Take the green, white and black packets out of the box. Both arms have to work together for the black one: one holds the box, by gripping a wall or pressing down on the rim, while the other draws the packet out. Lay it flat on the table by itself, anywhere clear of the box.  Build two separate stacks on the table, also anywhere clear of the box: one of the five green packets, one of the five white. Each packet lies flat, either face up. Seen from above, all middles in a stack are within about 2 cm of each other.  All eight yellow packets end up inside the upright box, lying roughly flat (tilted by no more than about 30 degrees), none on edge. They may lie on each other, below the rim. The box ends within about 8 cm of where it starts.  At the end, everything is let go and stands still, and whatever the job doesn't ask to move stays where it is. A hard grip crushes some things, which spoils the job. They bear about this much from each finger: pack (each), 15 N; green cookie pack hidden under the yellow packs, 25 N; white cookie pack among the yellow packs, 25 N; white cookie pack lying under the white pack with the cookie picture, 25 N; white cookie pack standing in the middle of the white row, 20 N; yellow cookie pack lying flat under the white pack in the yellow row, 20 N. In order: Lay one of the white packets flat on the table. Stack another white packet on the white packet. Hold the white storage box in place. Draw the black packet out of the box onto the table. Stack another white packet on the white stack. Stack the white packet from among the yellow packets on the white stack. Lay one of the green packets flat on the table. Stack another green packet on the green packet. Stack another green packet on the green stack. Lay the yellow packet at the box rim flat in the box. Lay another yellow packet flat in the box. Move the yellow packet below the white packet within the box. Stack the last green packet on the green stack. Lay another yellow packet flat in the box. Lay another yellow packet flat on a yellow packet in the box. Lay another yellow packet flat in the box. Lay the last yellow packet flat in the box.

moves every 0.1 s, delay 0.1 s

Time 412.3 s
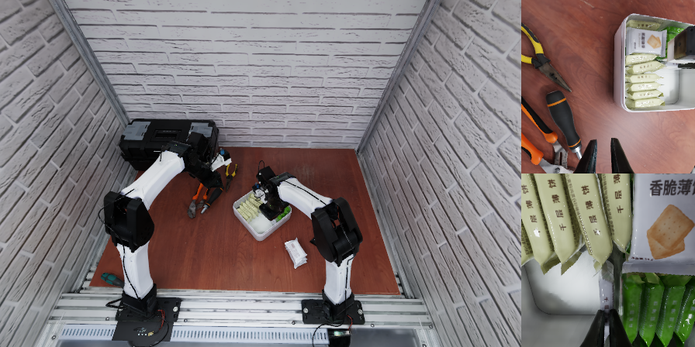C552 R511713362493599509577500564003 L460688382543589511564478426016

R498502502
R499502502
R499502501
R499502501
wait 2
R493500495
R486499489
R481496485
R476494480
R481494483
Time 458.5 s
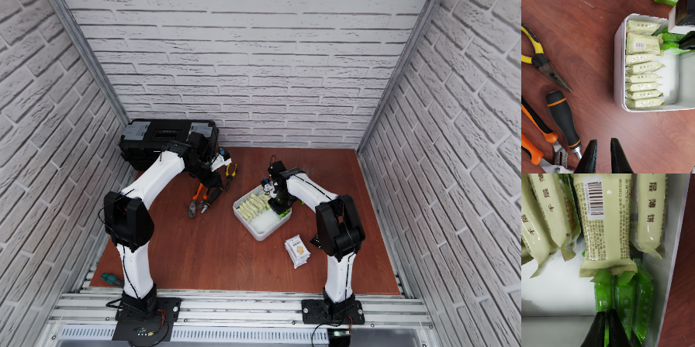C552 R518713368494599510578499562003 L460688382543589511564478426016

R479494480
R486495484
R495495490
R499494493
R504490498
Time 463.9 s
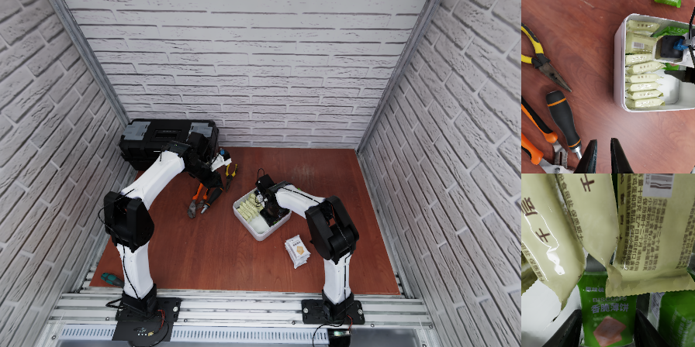C552 R514722363501599514580491560044 L460688382543589511564478426016

R500498499500500500495
R500498500500500500495
R500498500501500500495
R500498500501500500495
hold
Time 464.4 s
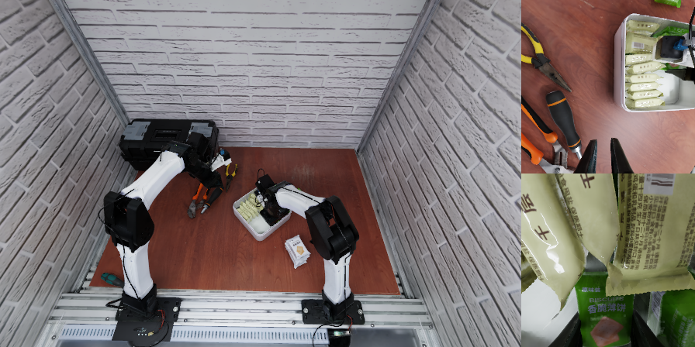C552 R514722363501599514580491560037 L460688382543589511564478426016

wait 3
R500489500
R500480500
R500458501
R498438504
R506430514502499502500
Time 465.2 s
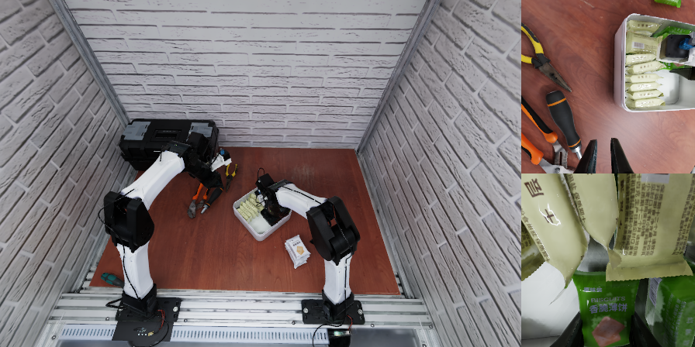C552 R514715363502599513580491560036 L460688382543589511564478426016

R517433519501499502500
R538460528498497502500
R552485535495495502500
R556502540494493502500
R552512544494490503500
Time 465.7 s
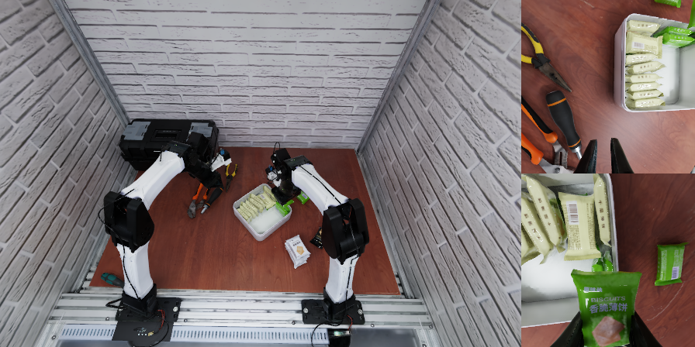C552 R529698376499599514582493556036 L460688382543589511564478426016

R545518545495488504500
R542520544496487505500
R527528531498489504500
R513535518499491503500
R500530507499492503500
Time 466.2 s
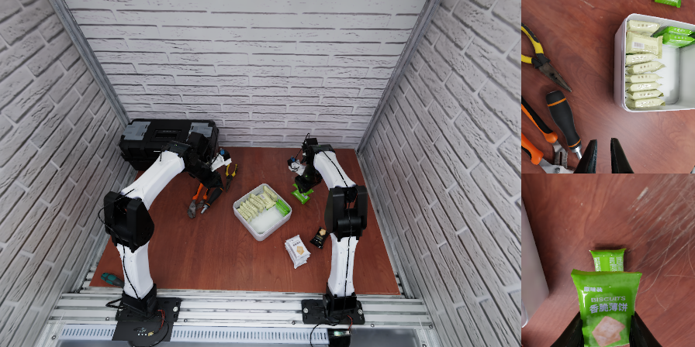C552 R548708390496600508580499561036 L460688382543589511564478426016

R493522507501493503500
R493518509502495503500
R494517508502496502500
R495518507501497502500
R495520507501497502500
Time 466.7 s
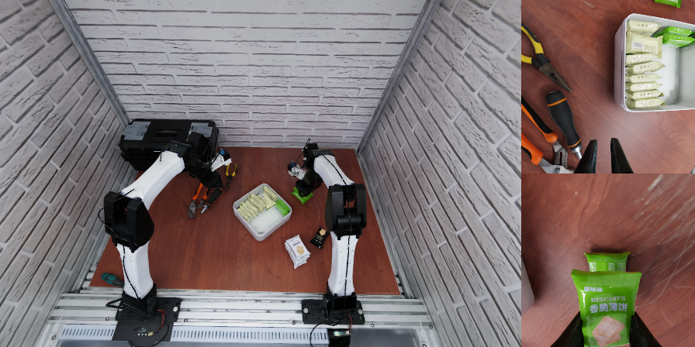C552 R548713390494600508577500563036 L460688382543589511564478426016

R495517506501497502500
R495513505501497502500
R495509506501497502500
R495507506501498502500
R495507505
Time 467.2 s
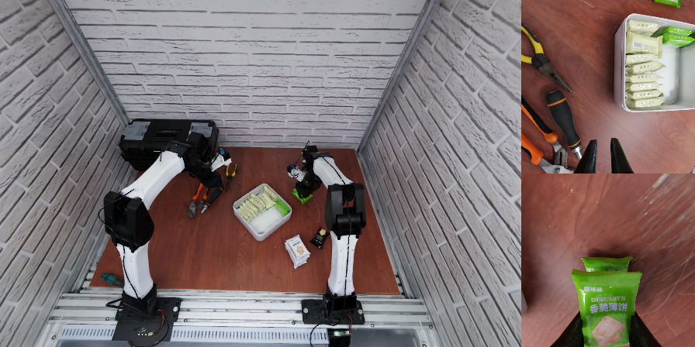C552 R548716390494599508577499564036 L460688382543589511564478426016

R495507505
R496506504
R497504503
R498501502
R498498502
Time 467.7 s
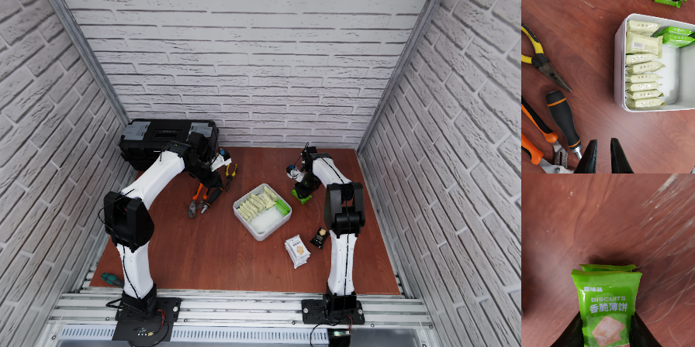C552 R547718391492599508576501565036 L460688382543589511564478426016

R499498502
R499498501
R500498501
R500498501
R500498501
R500498501
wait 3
R500492500500500500514
R500485500500500500514
R500474499500500499509
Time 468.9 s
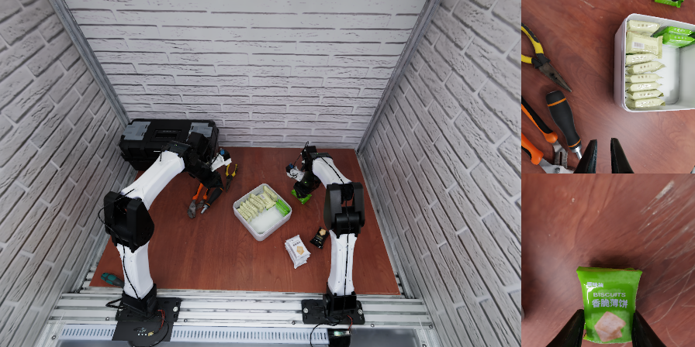C552 R546715393492599510576500565049 L460688382543589511564478426016

R500468496
R488461482
R477457469497501499500
R459467451497501499500
R449474442498503499500
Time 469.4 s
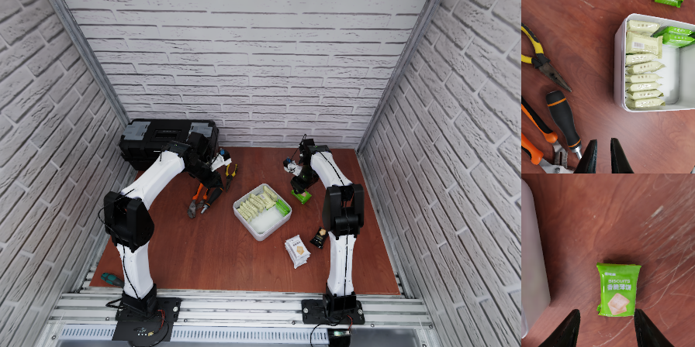C552 R538705389491599510574500567049 L460688382543589511564478426016

R449490439498505499500
R454501448500507499500
R474515470501508498500
R491522488503508499500
R502515502504508499500
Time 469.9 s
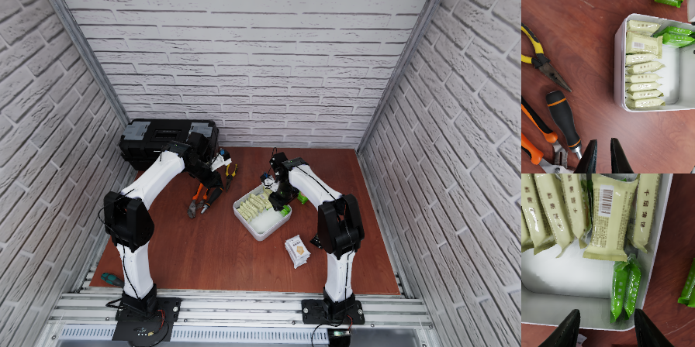C552 R518706368492600504573503569049 L460688382543589511564478426016

R507506506504507499500
R506498507505505500500
R506497505504504499500
R507497503503504499500
R508498501502503499500
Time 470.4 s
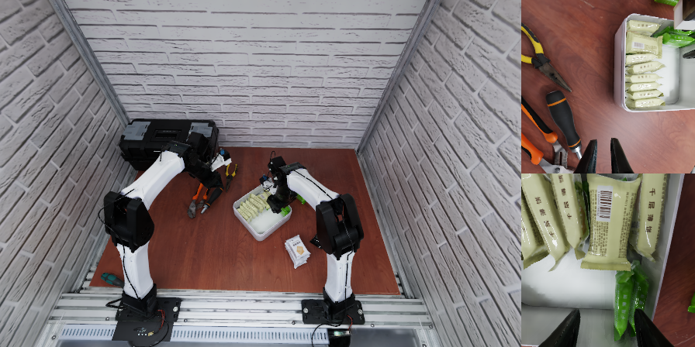C552 R518709370492599507575501566049 L460688382543589511564478426016

R507497500502503499500
R505496500
R502496501
R501498500
hold
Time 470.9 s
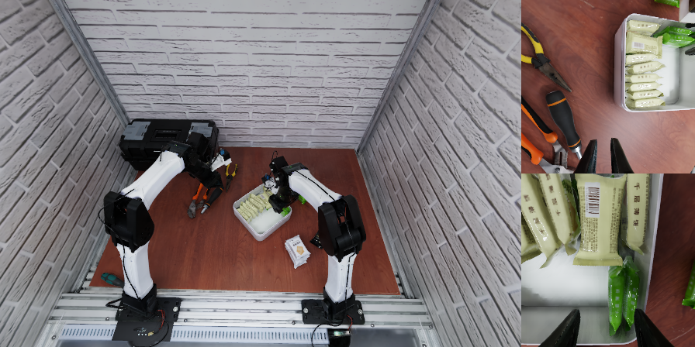C552 R520708370493599510577499564049 L460688382543589511564478426016

hold
hold
hold
hold
R504501504499500500460
R509503507499501500460
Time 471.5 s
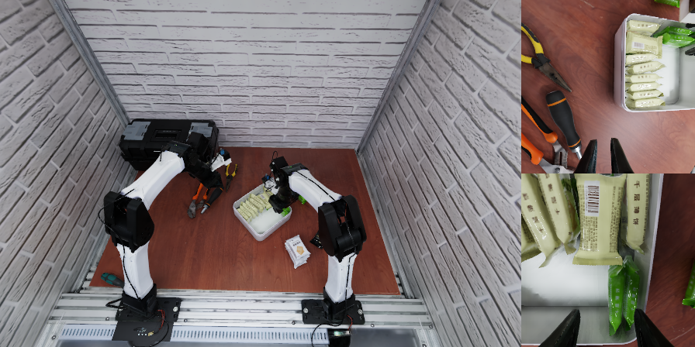C552 R521708370493599509577499564032 L460688382543589511564478426016

R508504507499501500474
R504506505499500500495
R499509502
R497512502
R497516501
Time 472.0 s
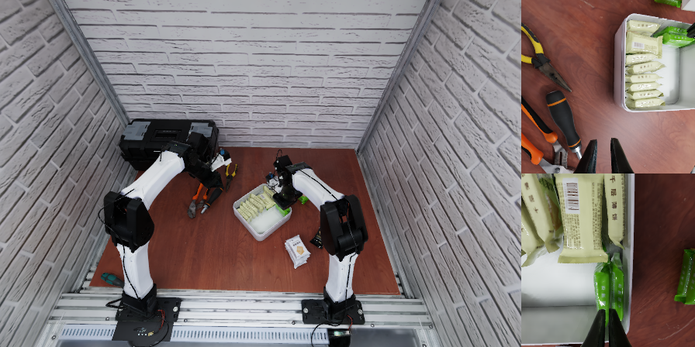C552 R523708371493599510579499561002 L460688382543589511564478426016

R497519500
R498517499
R497514499
R497512499498498499500
R498511499498498499500
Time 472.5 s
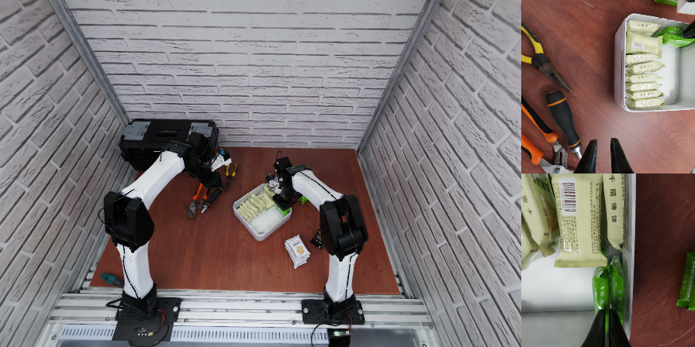C552 R523710372493599511579499561002 L460688382543589511564478426016

R498512498497498499500
R499511499497498499500
R498510498497498499500
R499507499
R499503500
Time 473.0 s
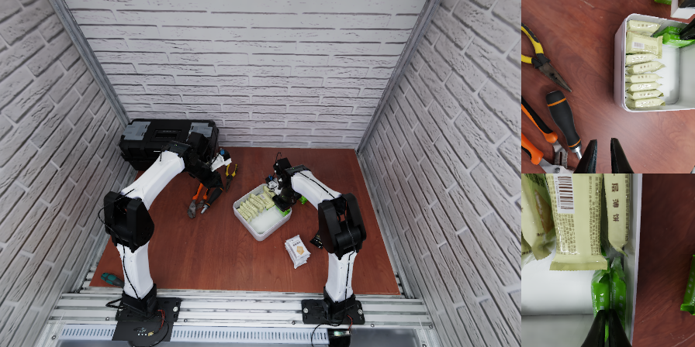C552 R523712371493599510579499562002 L460688382543589511564478426016

R499502500
hold
hold
R492499494
R485498488
R479496483
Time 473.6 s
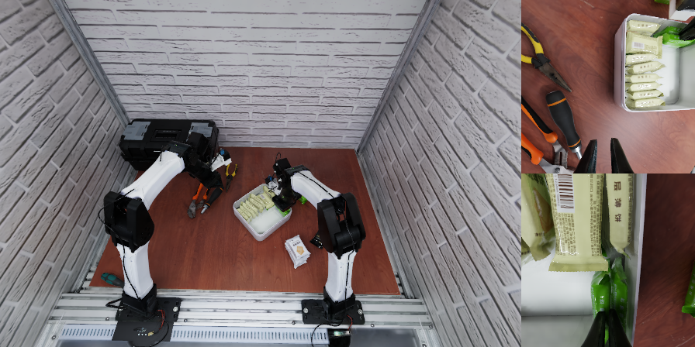C552 R522713371494599509578499563002 L460688382543589511564478426016

R476494479
R483494482
R491495486
R499494491500503501500
R501492494501503501500
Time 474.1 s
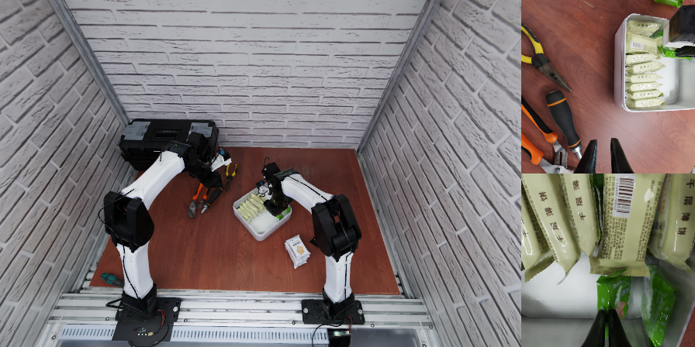C552 R515713367494600508576499565002 L460688382543589511564478426016

R506488499501503501500
R510483504502503502500
R509483504502503502500
R506483504502502502500
R502483503503501502500
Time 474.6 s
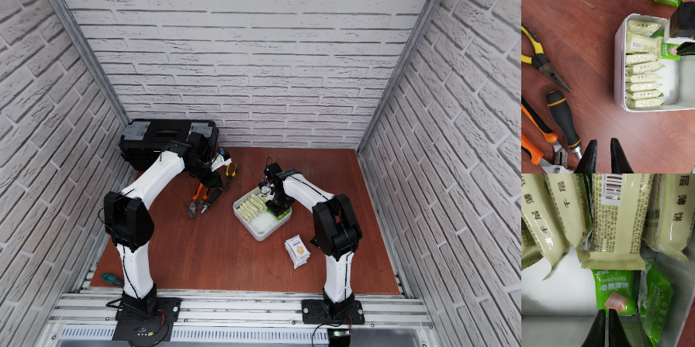C552 R518713367495600507578500563002 L460688382543589511564478426016

R499483502503500502500
R499484501503500502500
R499485501503501502500
R499486501503501502500
R499487502503501502500
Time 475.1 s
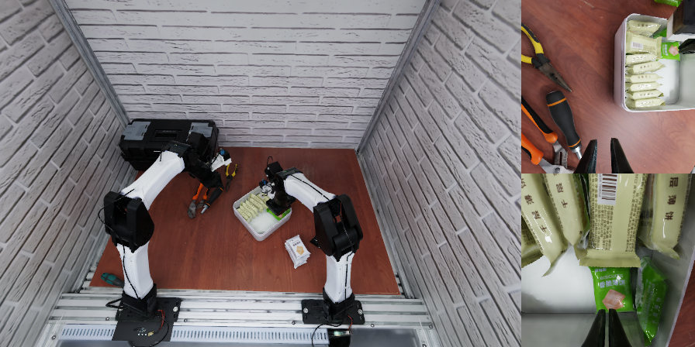C552 R518711367494600508578499563002 L460688382543589511564478426016

R499492501
R500497501
hold
R501502500
R501502500
R501502500
R501502500
R500502500
R500502500
R500502500
R500502500
R500502500
R500502500
hold
R500502500
R500502500
hold
R503502500
R506503500
R506504500
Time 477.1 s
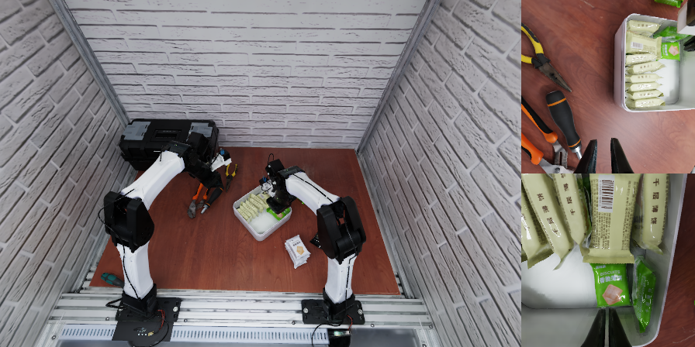C552 R518709367493599510578499562002 L460688382543589511564478426016

R504506499
R501519499
R500531499
R500530500
R498523502
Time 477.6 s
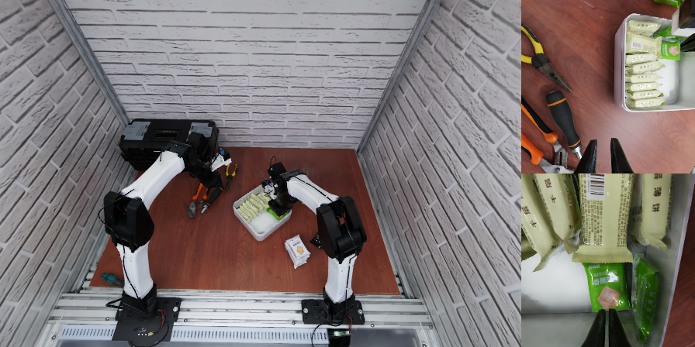C552 R520715366494599508579500561002 L460688382543589511564478426016

R497514504
R498510503
R499510501
R500508499
R500507499
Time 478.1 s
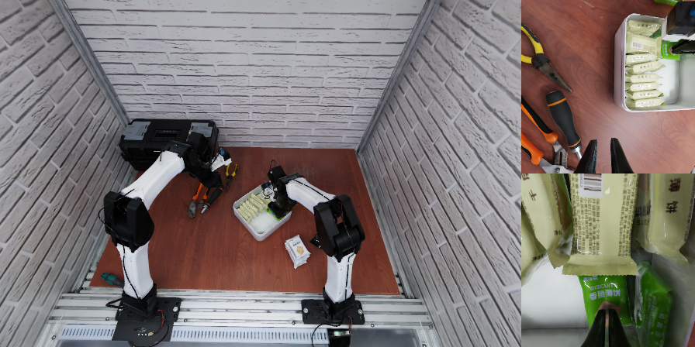C552 R519718367493599511579499561002 L460688382543589511564478426016

R500507498
R500507498
R500507498
R500507498
R500505498
R500503498
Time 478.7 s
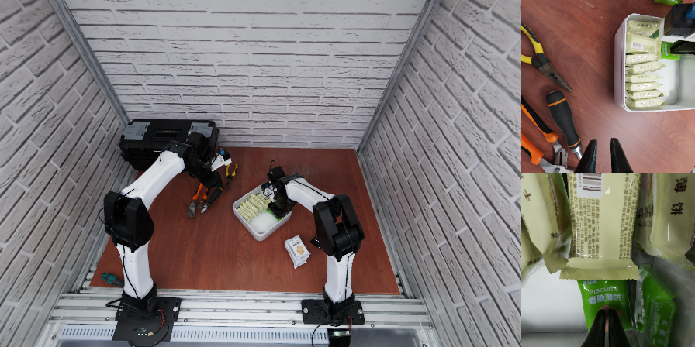C552 R519719368493599510579499562002 L460688382543589511564478426016

R500502498
R500502498
R500502498
R501501498
R501501498
R501501498
R501501498
hold
R495500494
R490500490
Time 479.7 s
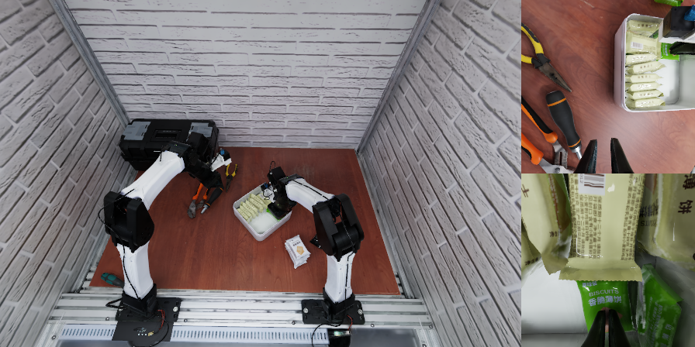C552 R519719367493599510578499562002 L460688382543589511564478426016

R486500487
R481499484
R484499485
R489499489
R495498494
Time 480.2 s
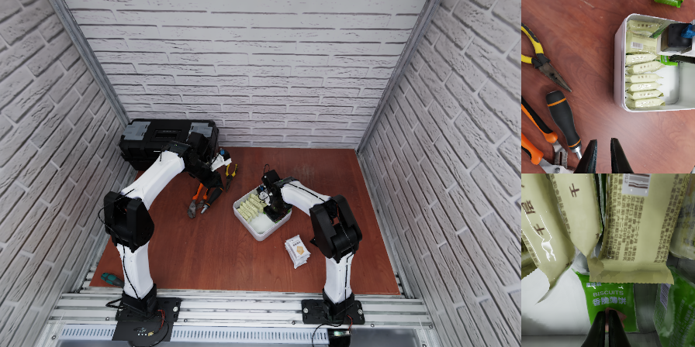C552 R515720364494599510577498563002 L460688382543589511564478426016

R497498495
R497488495
R497478495
R501467498
R504457502
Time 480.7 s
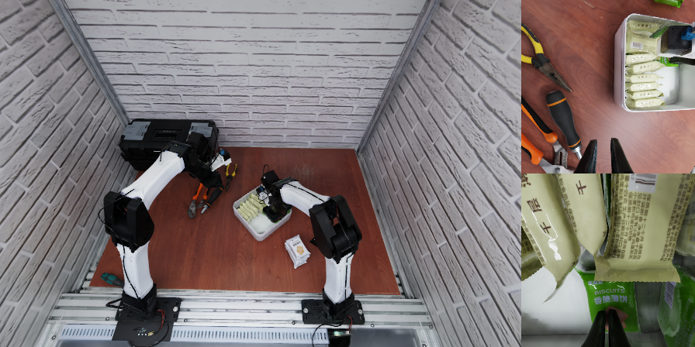C552 R515719363495600507578499563002 L460688382543589511564478426016

R503460506
R501467507504500502500
R502475506504500502500
R501479506504500502500
R500479509505500502500
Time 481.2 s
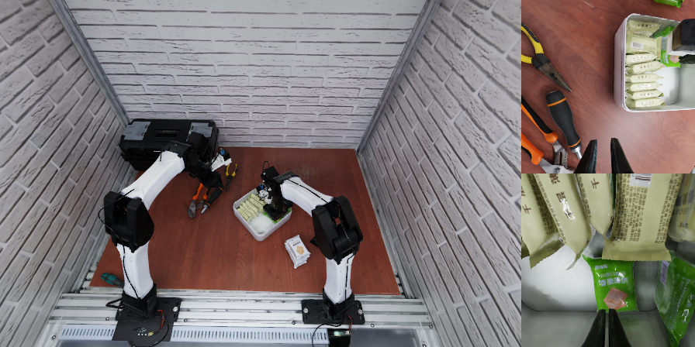C552 R515714361496600504578501563002 L460688382543589511564478426016

R499479510506500502500
R499481510506500503500
R499486507504500502500
R500494504
hold
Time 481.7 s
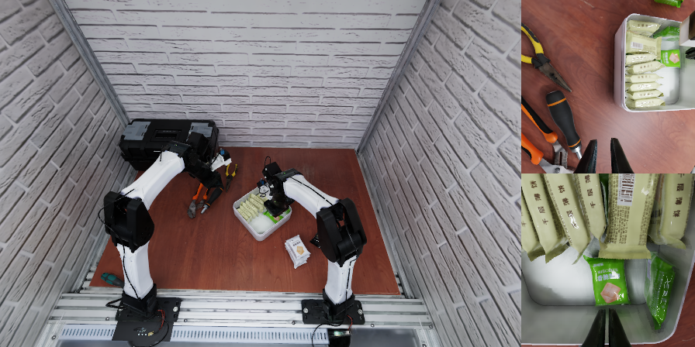C552 R515708364493599510578500563002 L460688382543589511564478426016

R500504499
R501504499
R500504499
R500504499
R500504499
R500504499
R500503499
R500503499
R500503499
R500503499
R500503499
R501503499
R501502500
hold
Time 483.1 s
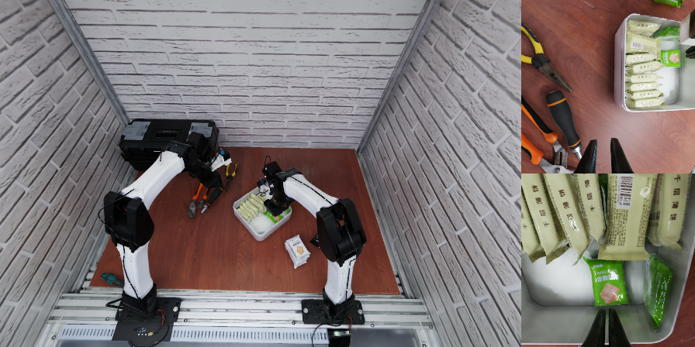C552 R515709364493599509578500563002 L460688382543589511564478426016

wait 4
R500500500500500500540
R500500499500500500540
R500500500500500500534
R500500500500500500513
R500500500500500500507
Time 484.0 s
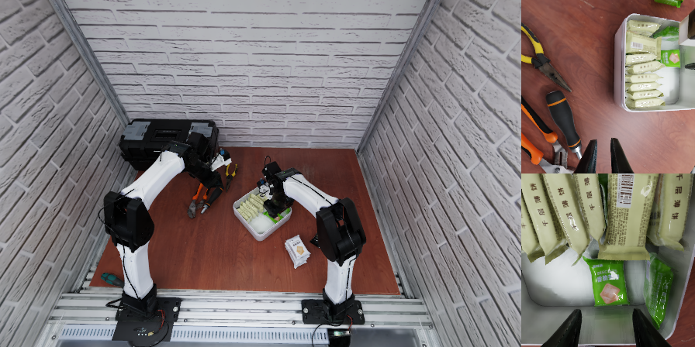C552 R515709364493599509578500563053 L460688382543589511564478426016

hold
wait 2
R500511501500496500500
R500521502500493500500
R500530502501493500500
R499533504501495501500
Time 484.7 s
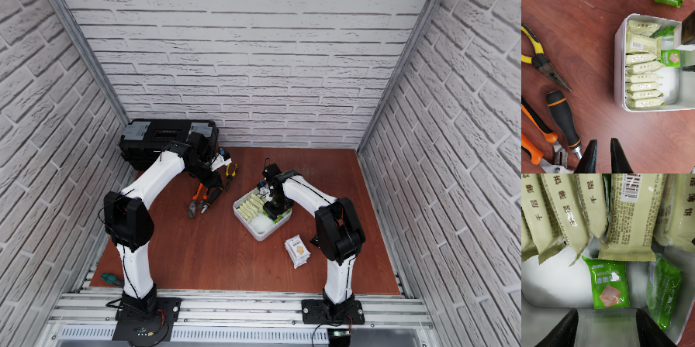C552 R516714363494600507575500566053 L460688382543589511564478426016

R496526507503497502500
R494519511504499502500
R494510510504499502500
R496504508502499502500
R497501505
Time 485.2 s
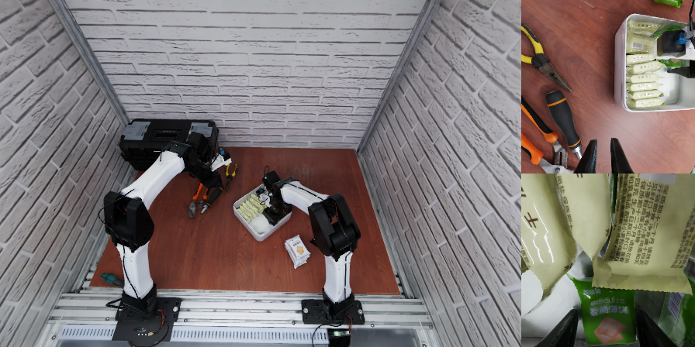C552 R516722364494600507574500567053 L460688382543589511564478426016

R498499504
R498499504
R498499504
R498499503
R498499503
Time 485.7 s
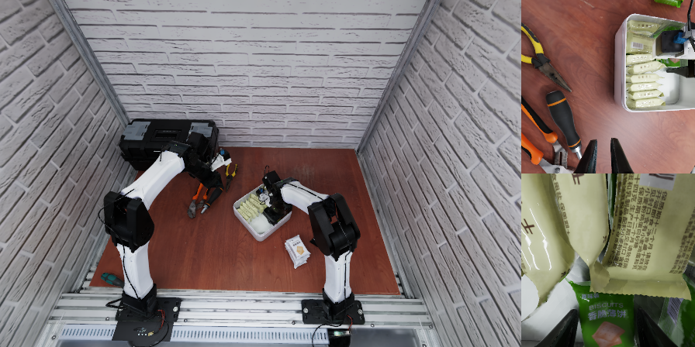C552 R515722364493599508574500568053 L460688382543589511564478426016

R498499502
R499499501
R499498502
R499499501
R499499501
R499499501
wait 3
R500499501501500500495
R500499500501500500495
R500499500500500500495
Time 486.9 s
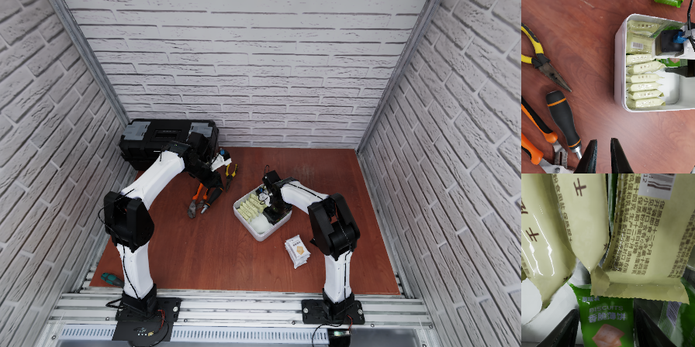C552 R515722365492599508574500568049 L460688382543589511564478426016

R500500500500500500495
R500500499500500499495
R500499499500500499495
R500500499500500500495
R501500500500501500495
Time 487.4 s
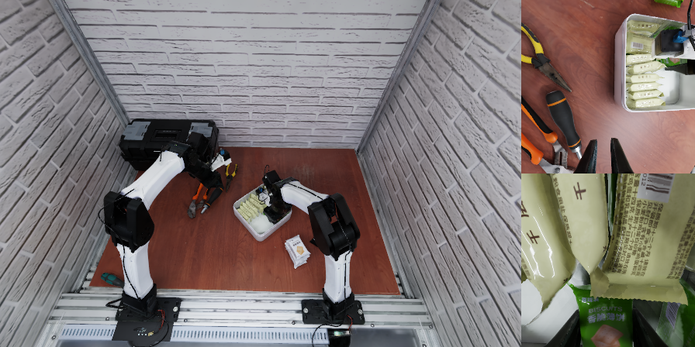C552 R515722365492599508574500568041 L460688382543589511564478426016

R501500500500501499495
R500500499500500499495
hold
hold
hold
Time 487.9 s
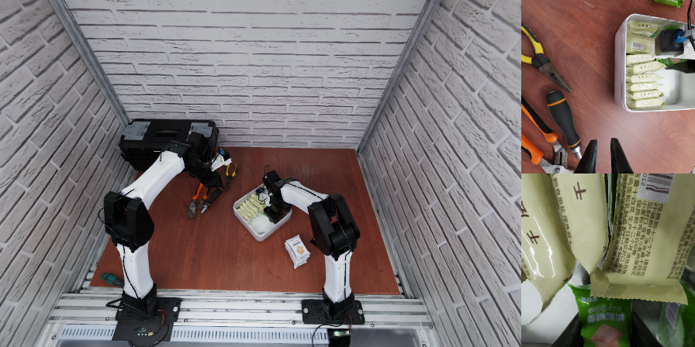C552 R515722365492599509574500568037 L460688382543589511564478426016

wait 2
R501489500
R501479500
R501455500
R500435499
R515434508
R531441517500501501500
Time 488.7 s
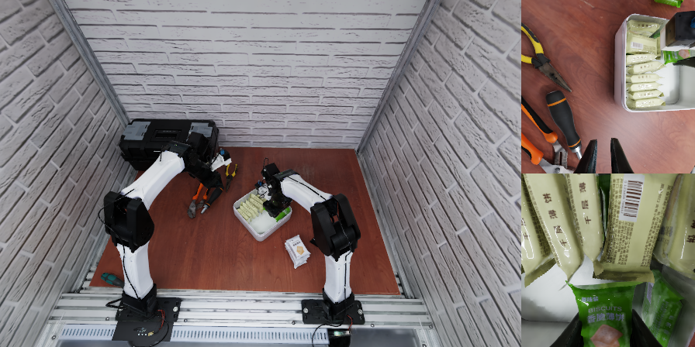C552 R514708369492599510574499568036 L460688382543589511564478426016

R551469526
R563491533496500499500
R563510537494498499500
R558520540494496500500
R543527531495495501500
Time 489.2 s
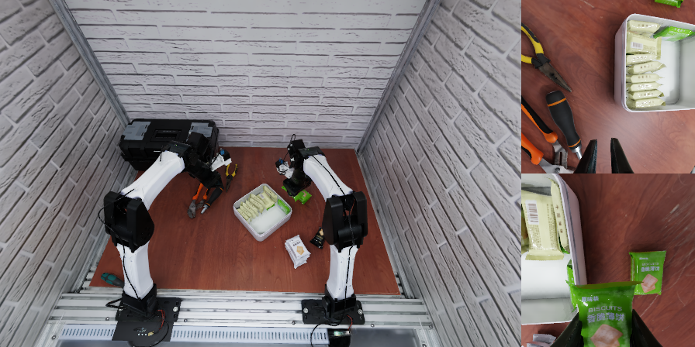C552 R539701386495599511579497561036 L460688382543589511564478426016

R529529522497494502500
R511523508498494503500
R498516505500494503500
R493512503501495503500
R494515501500496503500
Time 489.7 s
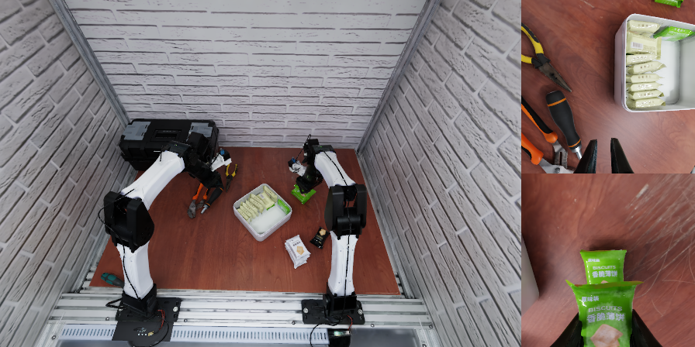C552 R548708392495599509578498563036 L460688382543589511564478426016

R494519499499497503500
R494520499499497503500
R494517499499498503500
R494513499499498503500
R495510499499498503500
